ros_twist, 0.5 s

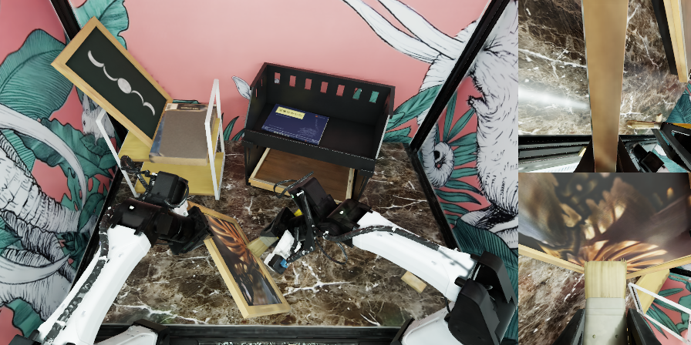R 239 23 174, 13 65 -75, 39 67 64, 37. L 230 183 199, 27 -43 -86, 45 -73 51, 14. Camera -120 52 880, 63 0 -77, 1 -100 0

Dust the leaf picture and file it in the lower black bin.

right_twist: {linear: {x: 0.129, y: 0.049, z: -0.050}, angular: {x: 0.00, y: 0.00, z: -0.01}}
right_gripper: {position: 0.000}
left_twist: {linear: {x: 0.000, y: 0.000, z: 0.000}, angular: {x: 0.00, y: 0.00, z: 0.00}}
left_gripper: {position: 0.000}
